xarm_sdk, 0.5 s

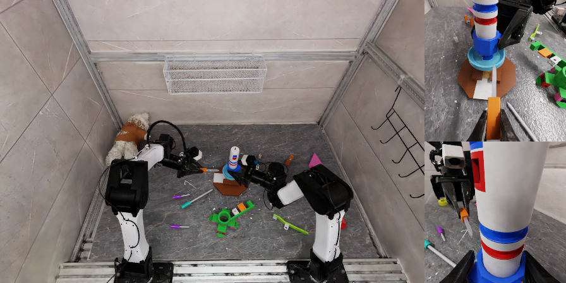R 378 -31 123, 50 86 -6, 87 -50 3, 55. L 372 115 117, -4 -89 -46, -100 3 3, 14. Camera -122 67 897, 64 -1 -77, -1 -100 0
right.set_servo_cartesian([378.4, -30.6, 122.9, 154.3, -86.1, 85.8])
right.set_gripper_position(500)
left.set_servo_cartesian([371.6, 114.6, 117.1, 176.6, -62.3, -88.6])
left.set_gripper_position(123)

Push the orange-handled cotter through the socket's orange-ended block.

right.set_servo_cartesian([378.7, -30.1, 122.6, 166.3, -86.1, 54.2])
right.set_gripper_position(326)
left.set_servo_cartesian([373.2, 114.7, 122.8, 176.5, -62.8, -88.4])
left.set_gripper_position(0)
